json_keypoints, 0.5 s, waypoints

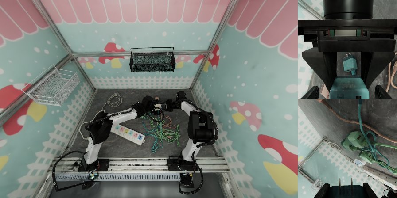R 415 -190 117, 31 79 -53, -79 -9 -60, 41. L 402 -174 138, 46 -76 -47, -78 -9 -62, 69. Camera -58 -76 795, 63 0 -77, -1 -100 0
{"right": {"points": [377.6, -284.5, 181.5, 439.1, -187.5, 135.5, 391.0, -193.1, 99.2]}, "left": {"points": [347.0, -83.4, 193.9, 367.2, -178.4, 110.6, 436.6, -170.3, 165.5]}}

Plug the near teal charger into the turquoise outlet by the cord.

{"right": {"points": [377.7, -284.5, 181.6, 423.1, -189.3, 123.4, 407.2, -191.2, 111.4]}, "left": {"points": [346.4, -83.2, 192.3, 367.6, -177.6, 109.5, 434.5, -169.9, 161.5]}}
